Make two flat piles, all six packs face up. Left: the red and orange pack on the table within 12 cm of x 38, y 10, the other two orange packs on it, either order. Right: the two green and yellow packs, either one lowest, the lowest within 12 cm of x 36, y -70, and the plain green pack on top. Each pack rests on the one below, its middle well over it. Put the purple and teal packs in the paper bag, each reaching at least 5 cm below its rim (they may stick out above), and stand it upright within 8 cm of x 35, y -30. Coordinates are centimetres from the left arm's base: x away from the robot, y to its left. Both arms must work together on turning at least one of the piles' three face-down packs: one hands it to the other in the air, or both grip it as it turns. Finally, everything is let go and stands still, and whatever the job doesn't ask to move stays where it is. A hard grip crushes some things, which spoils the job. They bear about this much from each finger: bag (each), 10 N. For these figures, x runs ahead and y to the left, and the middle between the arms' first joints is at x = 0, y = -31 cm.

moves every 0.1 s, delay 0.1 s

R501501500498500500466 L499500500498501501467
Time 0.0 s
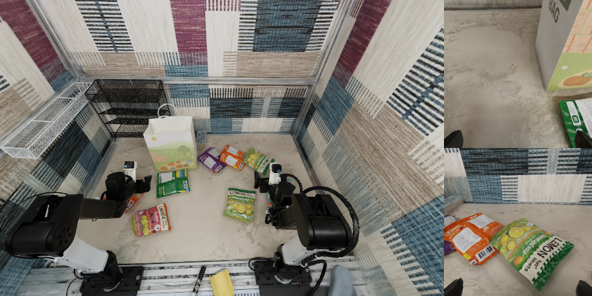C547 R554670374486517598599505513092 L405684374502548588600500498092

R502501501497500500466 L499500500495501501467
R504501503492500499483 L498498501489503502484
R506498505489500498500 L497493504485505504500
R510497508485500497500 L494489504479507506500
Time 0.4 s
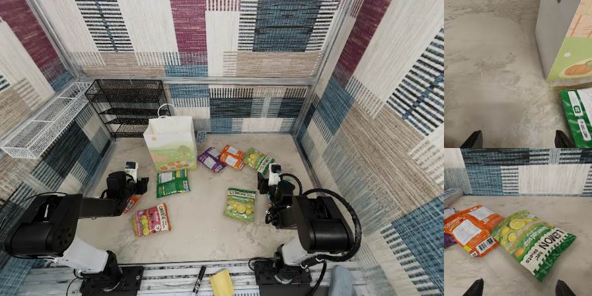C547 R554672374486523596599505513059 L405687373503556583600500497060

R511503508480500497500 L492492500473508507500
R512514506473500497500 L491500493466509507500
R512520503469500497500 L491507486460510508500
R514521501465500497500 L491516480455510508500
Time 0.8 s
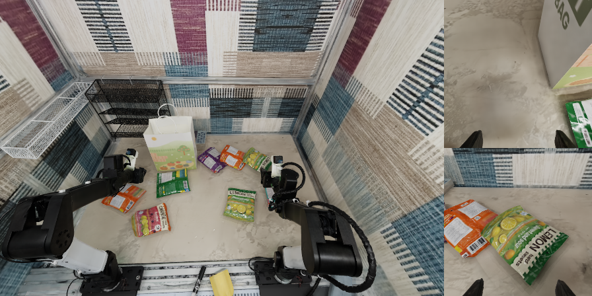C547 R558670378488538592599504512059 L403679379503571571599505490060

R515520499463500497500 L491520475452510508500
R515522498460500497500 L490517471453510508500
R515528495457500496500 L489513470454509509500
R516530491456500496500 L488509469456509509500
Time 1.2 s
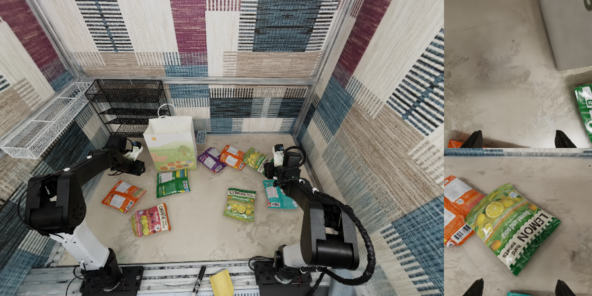C547 R562671383490564576599504510059 L401681381503592539598506479060

R518528488456501496500 L488506468458509508500
R519524485457501495500 L490504467461508507500
R519521484459501495500 L491502467464507507500
R517519481460501495500 L493500468470506506500
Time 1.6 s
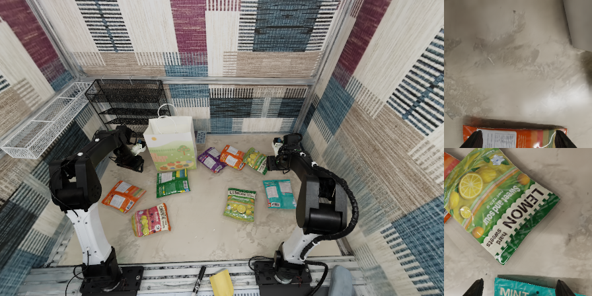C547 R567676388492587548600504509059 L397682381499600508595504470060

R517517480462501495500 L494500469475505505500
R515514478465501496500 L497499472482504503500
R514512477467501496500 L499498476486503502500
R511508475473500497500 L500498481490502501500
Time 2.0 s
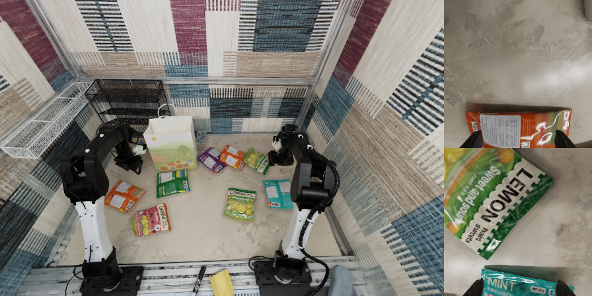C547 R571679390497598521600502508059 L395682378495600492594502467060

R508506476478500498500 L500498485492502501500
R505504475484500498500 L500500487493501501500
R504502480488500499500 L500500489494501501500
R504502483491500499500 L500500492495501501500
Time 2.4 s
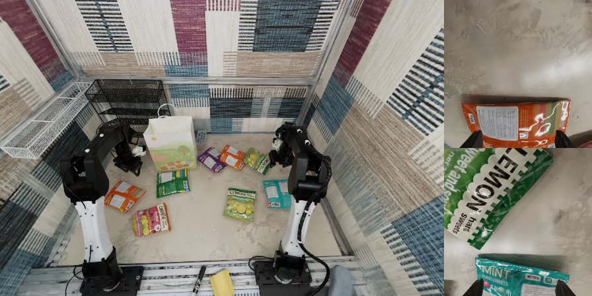C547 R573681388498600507600501507059 L395682376495599488594501466060

R504502487492500499500 L500500495497501501500
R504502489493500499500 L500500498
R503502491495500499500
R502502493496500499500
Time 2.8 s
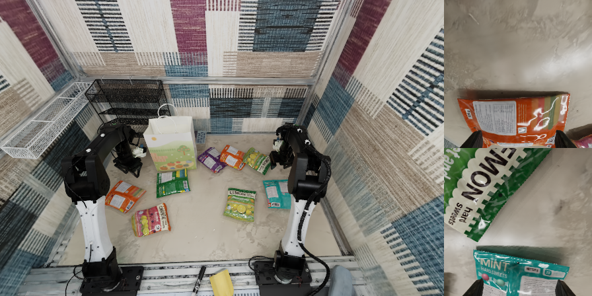C547 R573681386499600502600501507059 L395682374494599484594500465060

R501501496
R500501498
hold
hold
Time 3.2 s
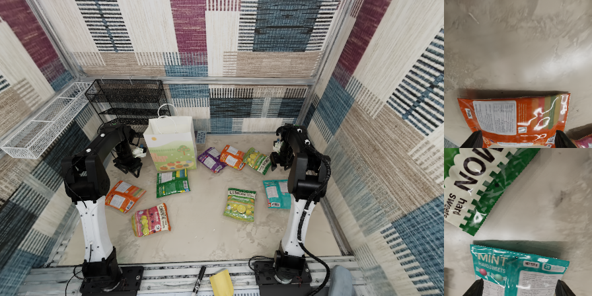C547 R574681384500600499600500507059 L395682374494599484594500465060

hold
R500506502 L500506500
R500512501 L500512500
R500525501 L500525500
R500538499 L499535501500499500500
R500542499 L499538503
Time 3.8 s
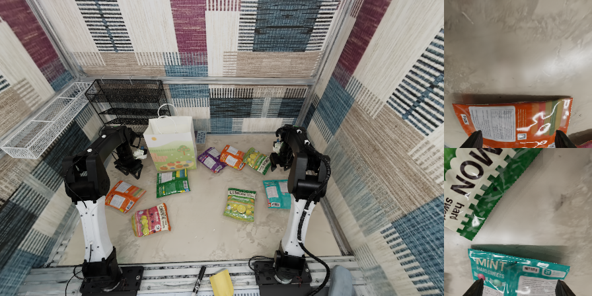C547 R574684384500600499600500507059 L395686373494598483594500465060

R501540502 L499537505
R501531505 L499530505
R501524504 L499523505503499500500
R502518499 L497516500
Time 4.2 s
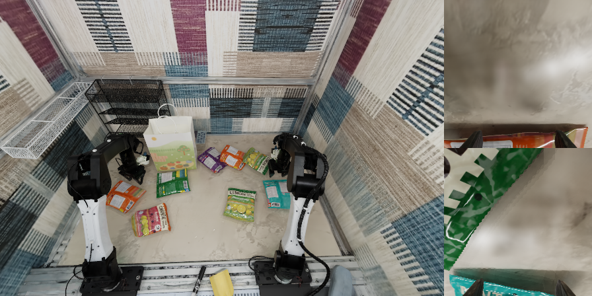C547 R574695383500600498600501507059 L395696373494598482594499465060

R502515493500501500500 L495513494
R506511482494507500500 L490508481
R509505474490512501500 L487501474
R511503467485518501500 L483501464
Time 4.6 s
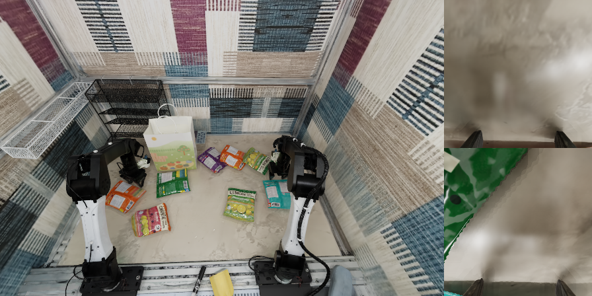C547 R575698382500600497600501505059 L395700370493599484593501464060

R511503461481523502500 L480501461
R509502459478525504500 L480501461498499500500
R506501458477526505500 L481501461497500501500
R503499455480528505500 L481502460493500502500
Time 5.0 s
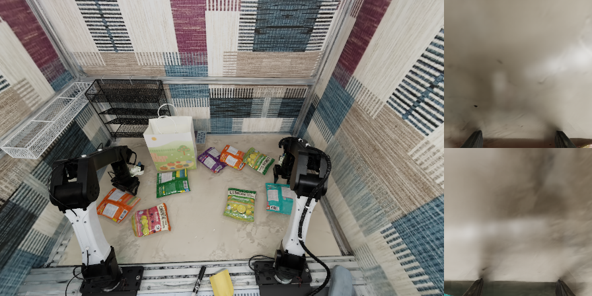C547 R580699374497598483599501485059 L390700359493598483594500465059

R498498452483529506500 L481501457490499504500
R493498449488531505500 L481502458488499504500
R500500500500500500500 L500500500500500500500
R500500500500500500500 L500500500500500500500
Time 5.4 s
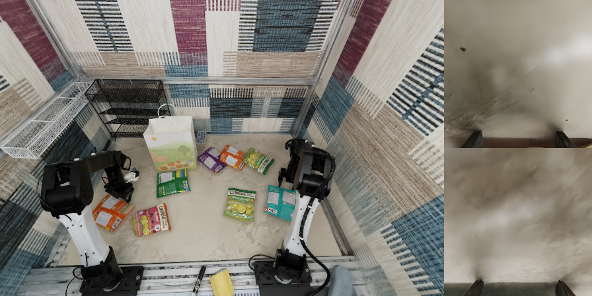C547 R584699366491596474594500465059 L386700350491597478594501465059

R502501512502496499500 L501500503
R499501502
R490498482494504503500 L497501492498498500500
R482495468489509506500 L494502484496498500500
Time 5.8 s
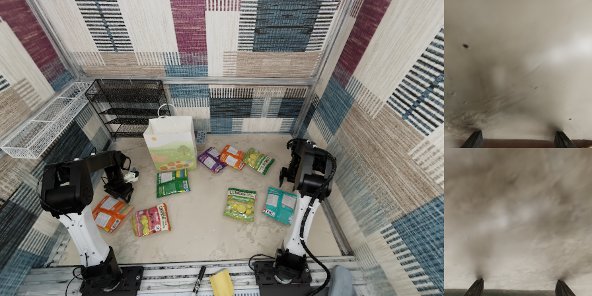C547 R585699368491597476594500465059 L386700351491597479594501465059

R482495455490517506500 L491502474493498501500
R484494448492524505500 L489503465490498502500
R487495451495527504500 L490505470490498503500
R500500500500500500500 L500500500500500500500
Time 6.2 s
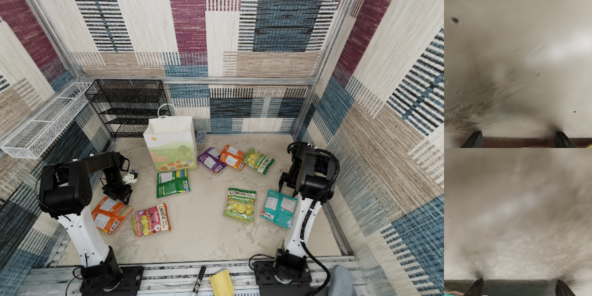C547 R582699360486594470590500457059 L385700347491597476594501466059

R500500500500500500500 L500500500500500500500
R502503517502495500500
R497504504
R494501496
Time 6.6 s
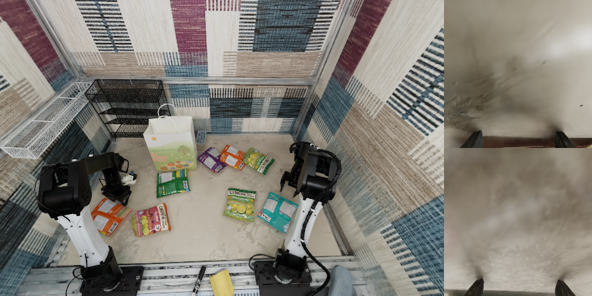C547 R585699361486595473589500454059 L384700347490596475594501466059

R494501496
R493501494 L500500497498498500500
R493501493498500501500 L501501495496496500500
R492500488498501501500 L499501489496496500500
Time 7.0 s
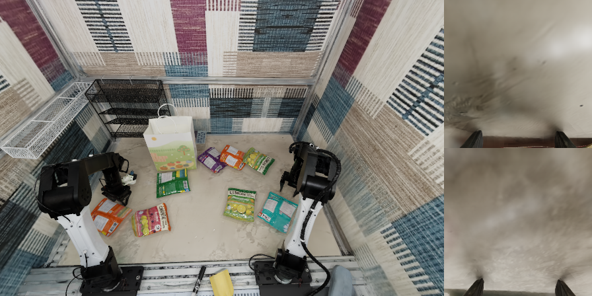C547 R584699361486595473589500455059 L384700346490596475594501466059

R490499484498503501500 L497501483497497500500
R488497481499505501500 L496502480497498500500
R486497479500507501500 L495503478497498500500
R489496480501510501500 L497505486497498500500
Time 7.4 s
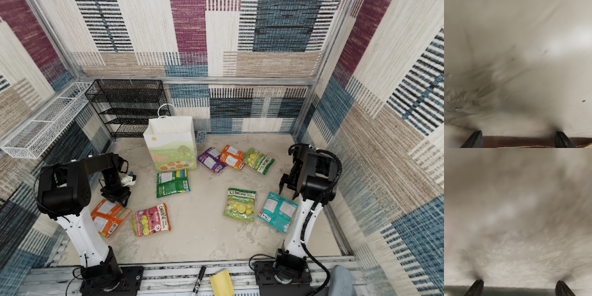C547 R582699357485594470589500454059 L384700345490596474594500467059

R492496483501513500500 L500506493
R497496484502517500500 L501508497
R500496483502520500500 L502509499
R502496481502523500500 L502510500
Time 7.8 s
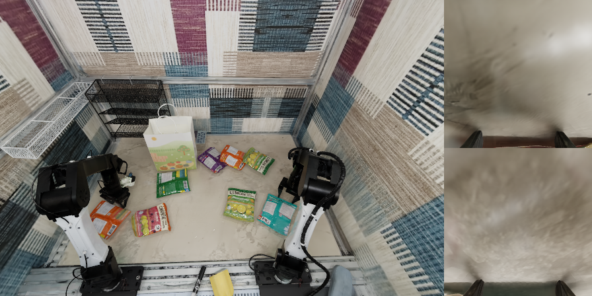C547 R580699351482594471584500446059 L383700344490596473595500468059

R502496481501524500500 L501510500
R502497486501520499500 L500510500
R502498491501517499500 L500510500
R504501497502512499500 L500510500
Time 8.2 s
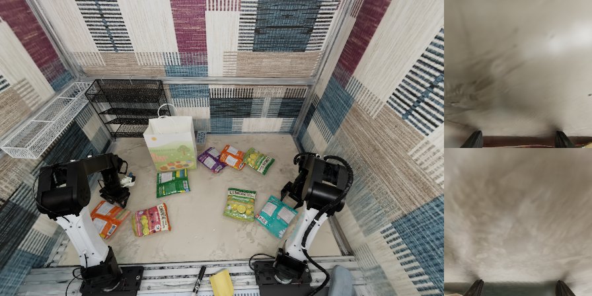C547 R581699346477594475573499431059 L383700344491595472595500468059

R505503501502509499500 L501510500
R507505503502507499500 L500510500
R508507504502505499500 L500510500
R508507505502504499500 L500510500
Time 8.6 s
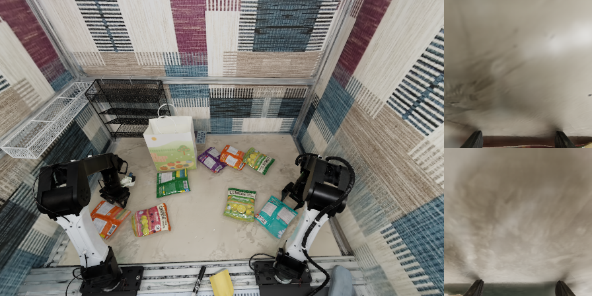C547 R582699345475594476568500427059 L383700344490595472595500468059

R508508505502504499500 L501510500
R507508505501503498500 L501510500
R507508505502503498500 L500510500
R506508505502503498500 L500510500
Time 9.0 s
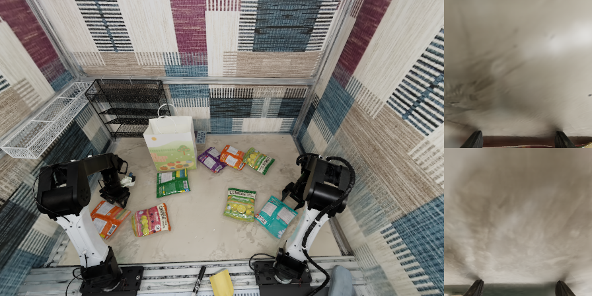C547 R582699346474594476567500426059 L383700344490595472595500468059

R506508505502503498500 L500510500
R507508504502503498500 L501510500
R506507503501503498500 L501510500
R506507503501502499500 L501510500
R505507503 L500510500
R505507503 L500510500
R505507503 L500510500
R505507503 L501510500
R505502503 L501506500
R506497503 L500502500
R506481504501502499500 L500489500
R505466504500502500500 L500476499498499500500
R501452505501502502500 L502460500
